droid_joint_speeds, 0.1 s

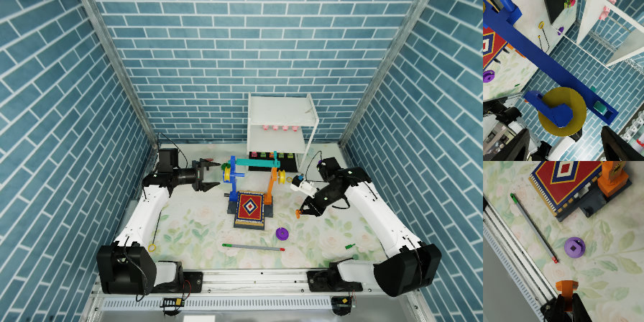R joints 13 76 73 -81 -28 -31, 203 -177 195, -3 48 -88, 71 -61 -35, 9. L joints -2 77 66 -32 62 -86, 315 144 279, 30 -90 -32, 64 -5 76, 70. Camera -122 58 892, 63 -1 -78, -1 -100 0

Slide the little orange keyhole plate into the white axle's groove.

[-0.25, 0.11, 0.20, -0.04, -0.45, -0.64, 1.00, 0.00, 0.00, 0.00, 0.00, 0.00, 0.00, 0.24]
